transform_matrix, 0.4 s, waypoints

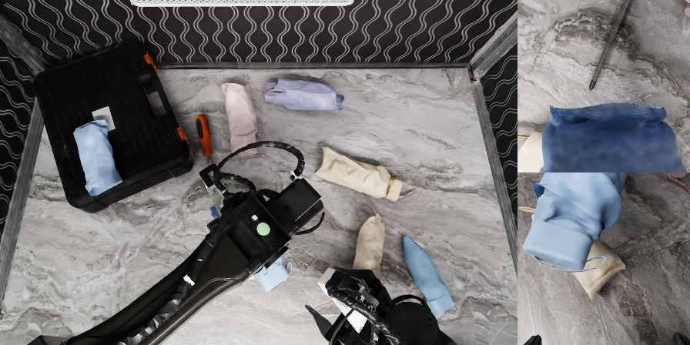R 192 -115 157, 49 59 -64, 75 -67 -5, 78. L 321 41 137, 34 24 -91, 58 -82 0, 56. Camera 205 -3 754, 32 0 -95, 0 -100 0
right matrix: 0.455 0.745 0.488 0.192 0.457 -0.665 0.590 -0.115 0.764 -0.046 -0.644 0.157; gripper: 0.078
left matrix: 0.741 0.578 0.342 0.321 0.524 -0.816 0.244 0.041 0.420 -0.002 -0.908 0.137; gripper: 0.056

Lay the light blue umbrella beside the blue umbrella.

right matrix: 0.379 0.751 0.541 0.199 0.419 -0.660 0.623 -0.088 0.825 -0.010 -0.565 0.175; gripper: 0.079
left matrix: 0.623 0.717 0.313 0.318 0.629 -0.697 0.344 0.059 0.465 -0.017 -0.885 0.140; gripper: 0.015
